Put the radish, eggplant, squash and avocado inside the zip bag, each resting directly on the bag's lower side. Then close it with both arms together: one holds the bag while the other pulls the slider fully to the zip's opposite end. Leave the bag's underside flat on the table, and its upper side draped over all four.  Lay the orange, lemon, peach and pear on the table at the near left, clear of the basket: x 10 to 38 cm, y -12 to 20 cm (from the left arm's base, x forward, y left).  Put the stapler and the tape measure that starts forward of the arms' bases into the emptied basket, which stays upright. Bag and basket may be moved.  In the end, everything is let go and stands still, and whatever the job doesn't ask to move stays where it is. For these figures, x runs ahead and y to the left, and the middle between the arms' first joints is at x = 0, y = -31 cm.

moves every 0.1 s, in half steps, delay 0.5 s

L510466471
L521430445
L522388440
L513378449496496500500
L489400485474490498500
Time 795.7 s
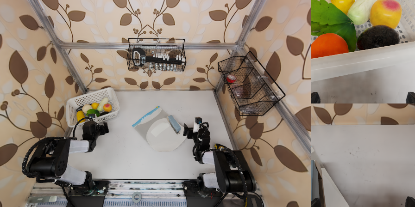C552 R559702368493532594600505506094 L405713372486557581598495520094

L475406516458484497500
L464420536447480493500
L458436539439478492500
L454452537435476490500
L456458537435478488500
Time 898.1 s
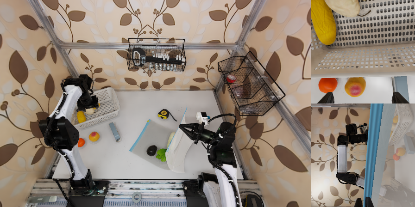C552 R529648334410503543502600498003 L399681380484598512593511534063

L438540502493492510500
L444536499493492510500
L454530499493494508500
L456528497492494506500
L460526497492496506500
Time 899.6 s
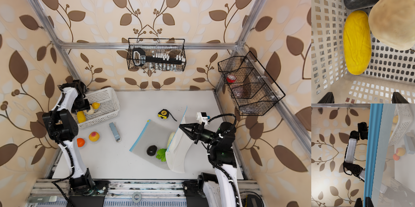C552 R529648334410503543502600498003 L375698386472596503585524546063

L489502485494500502500
L489502485494500502500
L491502487494500500500
L495504488
L499504488
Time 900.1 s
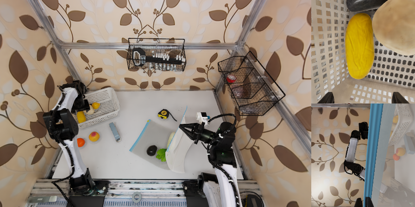C552 R529648334410503543502600498003 L374700387471596502585525547063

L501504492
L502504494
L502502494
L502502496
hold
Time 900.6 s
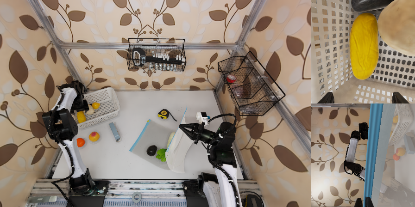C552 R529648334410503543502600498003 L372699386470595501584526547063

hold
hold
L492530506497502508500
L483556513491506517500
L483552515493506514500
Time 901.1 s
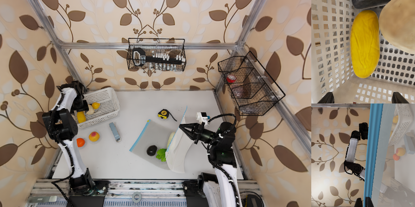C552 R529648334410503543502600498003 L372700385470595500585526546063

L481556519495506516500
L479546521499506516500
L481538523501506516500
L483538521501506512500
L485534517502504508500
L487530515502504506500
L489526513502502506500
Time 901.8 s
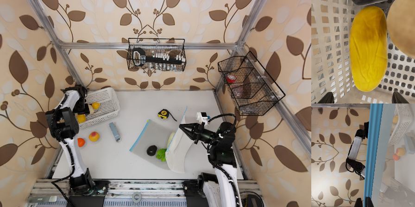C552 R529648334410503543502600498003 L369708385465593494583534543063

L493520512
L493518510
L493518508
L490522507
L490522505
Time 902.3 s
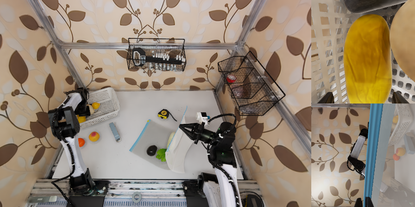C552 R529648334410503543502600498003 L366715386460591494583539540063

L490520505
L490516503
L490510503
L490508503
L492508502
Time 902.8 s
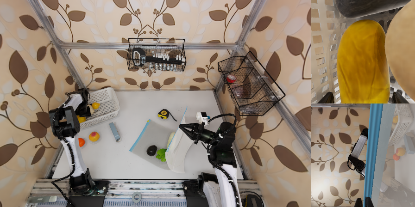C552 R529648334410503543502600498003 L366718387459591495583540540063

L490508503502500502495
L492506500500500502495
L494504500500500500492
L498500500500500500492
L500500502500500500492
L502500504502500500492
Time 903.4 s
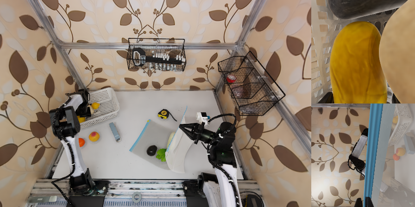C552 R529648334410503543502600498003 L365719388459591495583540540061

L504498504502500500492
L504498504502500500492
L504498504502500500492
L504498502502500500495
L504498502502500500495
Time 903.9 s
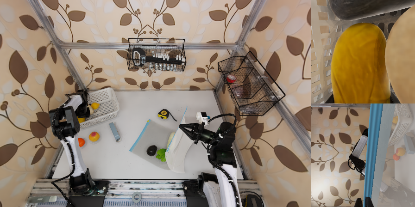C552 R529648334410503543502600498003 L364720387458591495582540540049

L502498502500500500506
hold
hold
hold
L502474502
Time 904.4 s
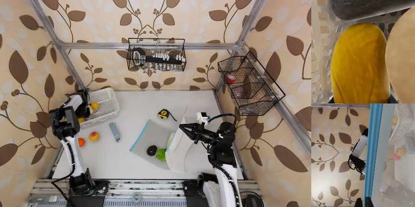C552 R529648334410503543502600498003 L364720387458591495582540540045

L502448502
L508408505
L512378507
L516358503504504498500
L520354495506508498500
L539362476504516494500
L554356471507524492500
L580378467509526489500
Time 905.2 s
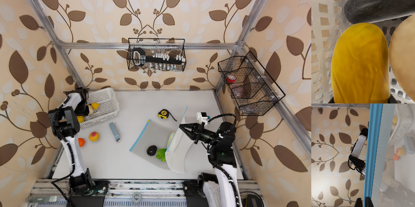C552 R529648334410503543502600498003 L364710390457590496582540540045

L594404470509526489500
L602438468505524488500
L576468473499518488500
L575484475497516488500
L578484473499514488500
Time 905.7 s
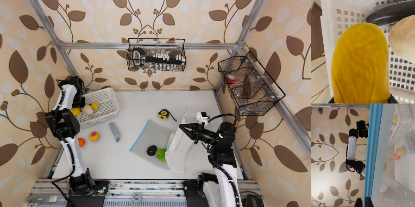C552 R529648334410503543502600498003 L367690390458591502585539537045

L590480466499516488500
L577472475503512490500
L577472475505510490500
L578478471503508488500
L588482464501510486500
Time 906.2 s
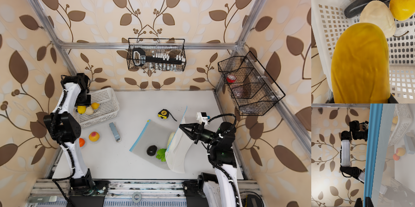C552 R529648334410503543502600498003 L383683386463592507590535525045

L572480473503508488500
L576478471503508488500
L578480469501508486500
L588482464499508486500
L574480467499506488500
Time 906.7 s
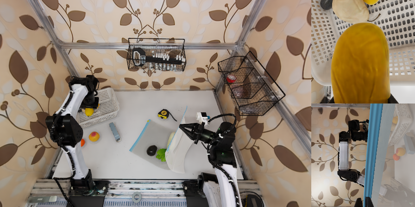C552 R529648334410503543502600498003 L398683382467594508594532515045

L574482465499506488500
L574484463499508486500
L586484459499510486500
L570482466499506486500
L574484465499506486500
